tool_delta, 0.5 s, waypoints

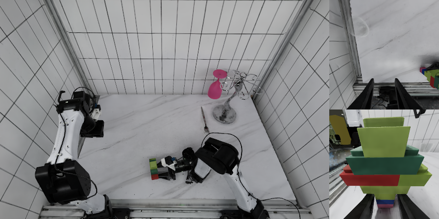R -44 853 315, -98 10 -18, -18 1 98, 46. L -312 679 418, 1 99 15, 100 -1 0, 41. Camera 893, 0 76 64, 100 0 0

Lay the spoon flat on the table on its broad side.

R500500500500501500454 L500500500501500501499
